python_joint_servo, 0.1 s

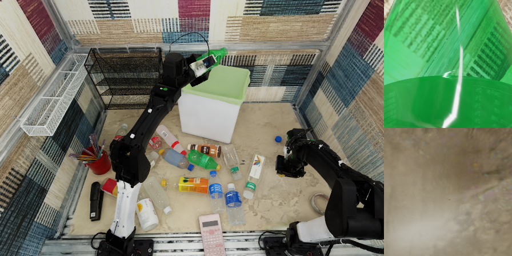R joints -5 83 54 -53 -1 12, 265 -325 75, 12 1 -99, -31 -95 -4, 29. L joints -24 127 135 -11 16 48, 579 -1 404, 77 -64 -7, -48 -50 -72, 62. Camera -119 49 868, 63 0 -78, -2 -100 -2
right.servo_j([-0.088, 1.442, 0.941, -0.919, -0.022, 0.217])
right.gripper.move(0.029)
left.servo_j([-0.415, 2.216, 2.350, -0.189, 0.277, 0.835])
left.gripper.move(0.062)

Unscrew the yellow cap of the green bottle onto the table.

right.servo_j([-0.101, 1.517, 0.836, -0.781, -0.014, 0.255])
right.gripper.move(0.022)
left.servo_j([-0.406, 2.217, 2.352, -0.131, 0.193, 0.811])
left.gripper.move(0.088)
